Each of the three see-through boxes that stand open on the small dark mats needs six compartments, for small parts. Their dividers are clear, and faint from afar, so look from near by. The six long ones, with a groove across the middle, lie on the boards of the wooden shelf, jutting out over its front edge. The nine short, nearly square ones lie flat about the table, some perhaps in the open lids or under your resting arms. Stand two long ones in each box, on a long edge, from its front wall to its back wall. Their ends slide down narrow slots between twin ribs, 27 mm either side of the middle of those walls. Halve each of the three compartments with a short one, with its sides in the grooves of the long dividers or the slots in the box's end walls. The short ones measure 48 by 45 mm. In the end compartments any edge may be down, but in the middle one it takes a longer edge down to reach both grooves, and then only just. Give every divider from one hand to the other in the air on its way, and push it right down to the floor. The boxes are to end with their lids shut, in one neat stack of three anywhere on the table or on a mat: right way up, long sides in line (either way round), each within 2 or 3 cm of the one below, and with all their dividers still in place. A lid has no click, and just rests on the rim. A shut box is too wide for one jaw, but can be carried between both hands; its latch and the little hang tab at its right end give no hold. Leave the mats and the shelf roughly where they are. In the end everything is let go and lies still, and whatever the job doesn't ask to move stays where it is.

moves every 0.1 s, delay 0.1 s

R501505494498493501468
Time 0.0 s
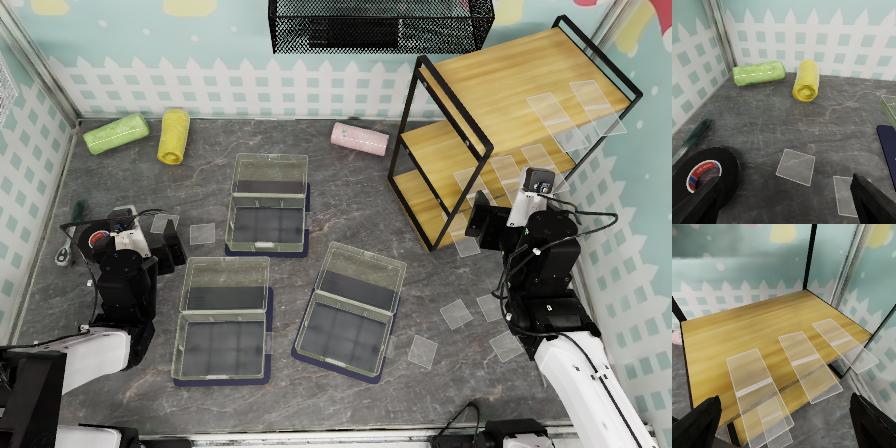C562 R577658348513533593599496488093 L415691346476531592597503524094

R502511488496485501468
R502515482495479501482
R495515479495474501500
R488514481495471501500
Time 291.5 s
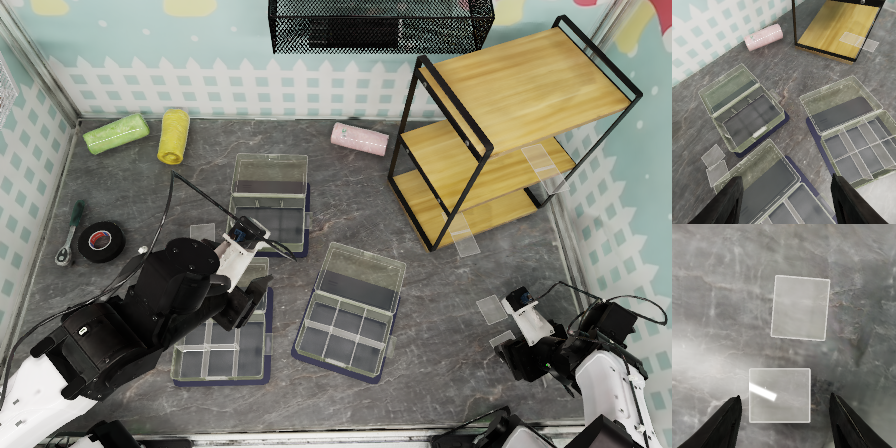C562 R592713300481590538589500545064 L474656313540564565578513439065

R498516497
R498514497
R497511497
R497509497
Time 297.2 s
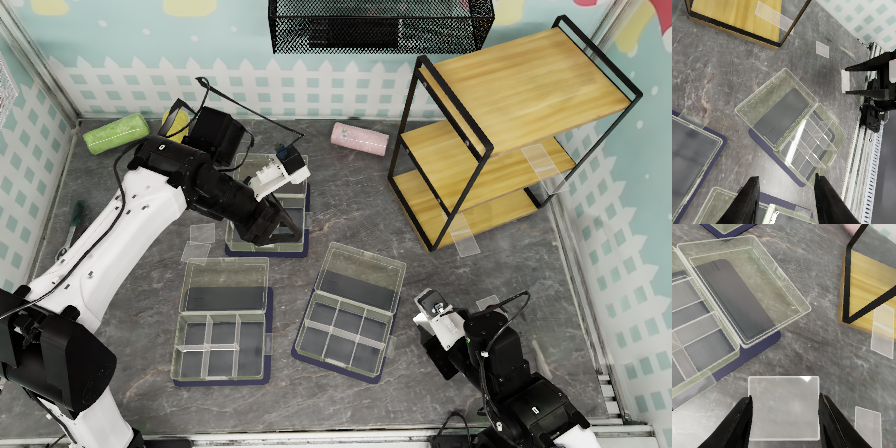C562 R547694306470567568578476558047 L488666333571571496539457419040

R464462530527509511500 L514513487488507495500
R462458530528508512500 L510505490492505496500
R461456529528507513500 L506498492494503496500
R458453528528506515500 L504497493495503497500
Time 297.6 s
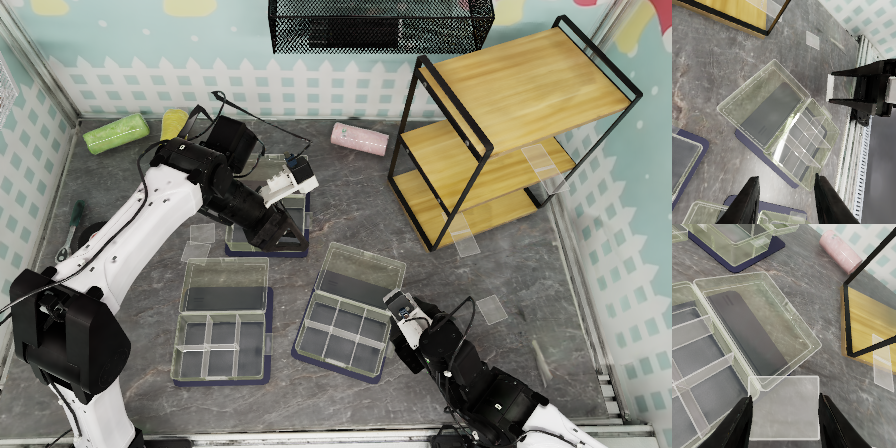C562 R536693310471556577576465555047 L491671332571569488534450420040

R456451527528505516500 L504497493495502497500
R456451525528504516500 L503498493495502497500
R454449524528503516500 L503500494495502498500
R453447523528502516500 L502501496496501499500
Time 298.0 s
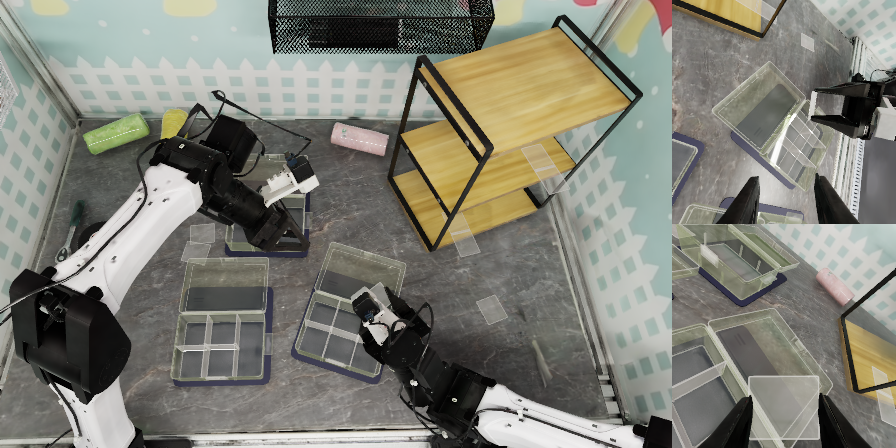C562 R523693314469543585575456549047 L492670331573567486532448421040

R454444522527501517500 L501501498
R463442519523501518500
R467442517521501519500
R471447514519501517500
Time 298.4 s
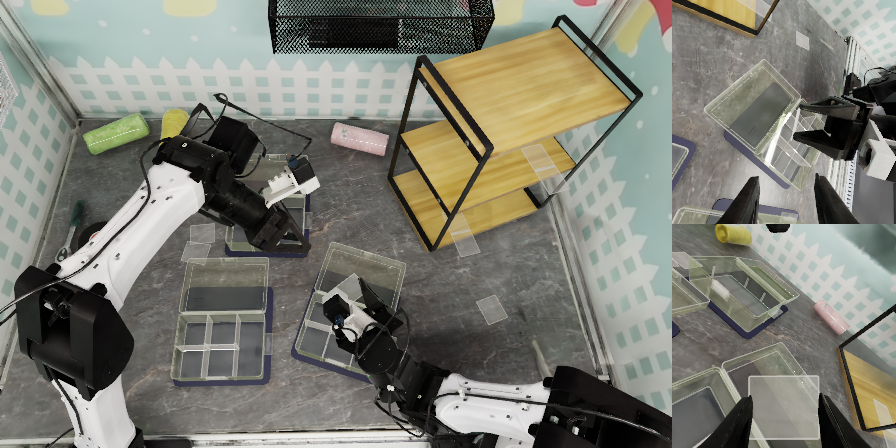C562 R512690318467528590575450544047 L492670330573566483531445422040

R471455512517501515500
R474459510515501514500
R478459509513501514500
R481461508512501513500
